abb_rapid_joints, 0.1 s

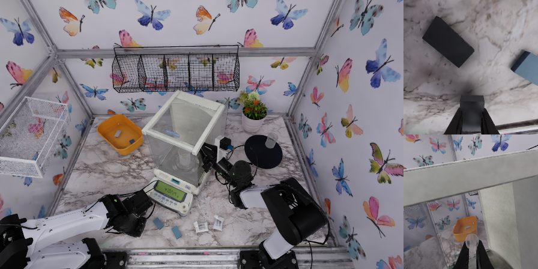R joints 27 92 28 78 -19 17, 340 -65 258, 67 70 23, 74 -64 -21, 11. L joints -51 69 31 -49 -2 -35, 112 184 30, 6 -1 -100, -27 -96 -1, 22. Camera -122 -69 885, 63 0 -77, -1 -100 0
T_ROB_R: MoveAbsJ [27.4,91.6,27.8,77.7,-18.8,16.8], vmax, fine, tool0;
T_ROB_R: g_MoveTo 10.7;
T_ROB_L: MoveAbsJ [-50.6,68.8,30.8,-48.9,-2.3,-34.9], vmax, fine, tool0;
T_ROB_L: g_MoveTo 22.5;

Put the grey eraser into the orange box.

T_ROB_R: MoveAbsJ [27.4,92.1,27.8,75.9,-18.5,16.1], vmax, fine, tool0;
T_ROB_R: g_MoveTo 0.0;
T_ROB_L: MoveAbsJ [-46.4,69.4,38.8,-56.7,-4.8,-30.4], vmax, fine, tool0;
T_ROB_L: g_MoveTo 11.8;
